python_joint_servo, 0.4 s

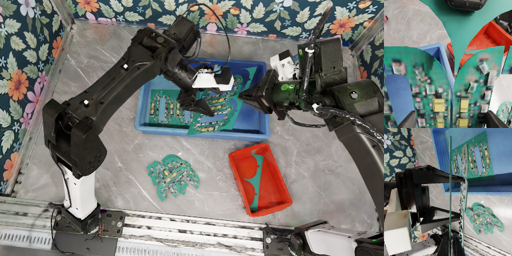R joints 22 82 88 -56 -33 52, 302 -86 295, 28 69 -66, -17 -64 -75, 2. L joints -29 116 111 -68 48 65, 322 -18 218, -20 -73 -66, -97 24 3, 68. Camera -10 16 824, 38 2 -92, 10 -99 2
right.servo_j([0.377, 1.438, 1.541, -0.976, -0.581, 0.900])
right.gripper.move(0.002)
left.servo_j([-0.511, 2.019, 1.936, -1.188, 0.833, 1.141])
left.gripper.move(0.068)

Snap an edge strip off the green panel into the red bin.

right.servo_j([0.283, 1.365, 1.580, -1.252, -0.594, 0.722])
right.gripper.move(0.000)
left.servo_j([-0.513, 2.032, 1.937, -1.215, 0.790, 0.342])
left.gripper.move(0.064)
